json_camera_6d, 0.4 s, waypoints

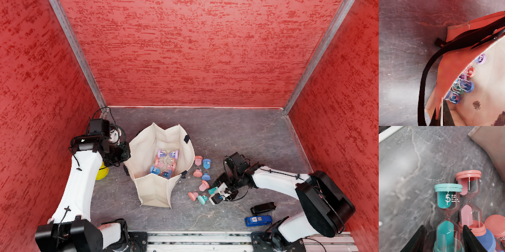R 111 297 848, -62 56 55, -58 -80 16, 48. L -250 122 776, 22 25 94, 92 -36 -12, 2. Camera 888, 2 -63 -77
{"right": {"position": [0.111, 0.297, 0.848], "rotation": [-0.527, 0.218, -0.821, -0.578, -0.800, 0.159], "gripper": 0.048}, "left": {"position": [-0.250, 0.122, 0.776], "rotation": [-0.309, -0.900, 0.309, 0.925, -0.360, -0.125], "gripper": 0.002}}

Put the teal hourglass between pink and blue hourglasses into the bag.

{"right": {"position": [0.092, 0.307, 0.874], "rotation": [-0.553, 0.234, -0.799, -0.562, -0.813, 0.151], "gripper": 0.043}, "left": {"position": [-0.250, 0.121, 0.776], "rotation": [-0.307, -0.900, 0.308, 0.925, -0.358, -0.124], "gripper": 0.000}}
